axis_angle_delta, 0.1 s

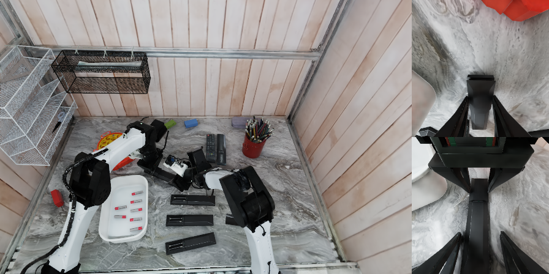R 403 20 19, 28 72 -64, 93 -36 0, 66. L 435 111 26, 0 0 -100, 93 -36 0, 40. Camera -86 -97 879, 64 -1 -77, 2 -100 3

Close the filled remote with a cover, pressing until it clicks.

right position: 0.0 0.0 -0.1; rotation: -0.77 0.45 -0.46 0.2; gripper: 6.6
left position: 0.1 0.1 0.2; rotation: -0.53 -0.83 -0.16 0.4; gripper: 3.4
